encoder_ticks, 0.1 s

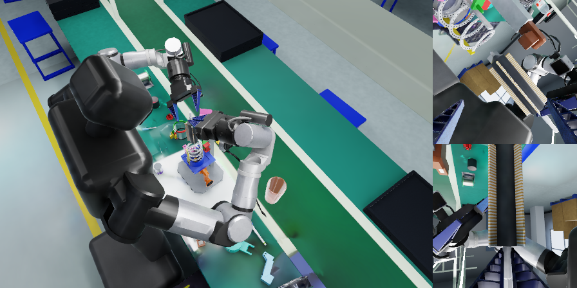R joints -52 -39 12 -106 -112 89 45, 286 15 428, -28 82 -51, -95 -32 0, 10. L joints -42 59 -27 -83 137 89 39, 311 101 355, -30 -90 -32, 64 -44 63, 102. Camera 26 -536 1228, 29 45 -84, 83 -55 0
1461,1610,2186,843,779,3064,2558,10,1573,2714,1746,1104,3610,3065,2488,102

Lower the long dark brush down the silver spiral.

1464,1598,2206,841,773,3043,2545,0,1573,2714,1746,1104,3610,3065,2488,103
